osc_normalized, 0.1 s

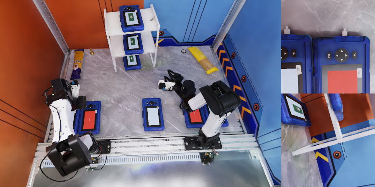R 388 -140 143, 90 44 -6, 19 -27 94, 50. L 212 367 134, 36 0 -93, 1 -100 1, 59. Camera -179 48 912, 50 -2 -87, -4 -100 0

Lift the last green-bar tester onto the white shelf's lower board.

[-0.051, -0.135, 0.002, 0.057, 0.042, -0.041, -0.42, 0.000, 0.000, 0.000, 0.000, 0.000, 0.000, -0.64]
